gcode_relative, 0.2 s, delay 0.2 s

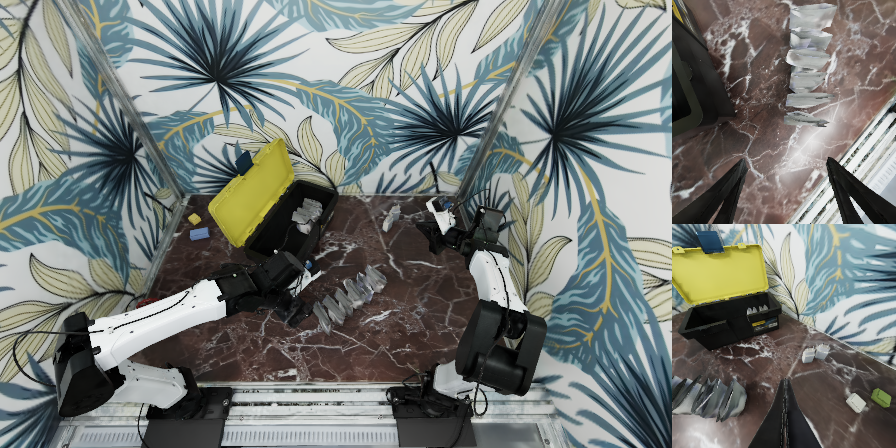R 401 -301 235, 69 62 -38, 67 -74 0, 0. L 205 33 171, 30 -35 -89, -75 -66 1, 82. Camera -118 -58 894, 62 -1 -78, -1 -100 0

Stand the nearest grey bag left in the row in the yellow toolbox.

T2 G91 G1 X-15.6 Y-1.6 Z-14.9 A0.4 B0.5 C-1.4 S82.5
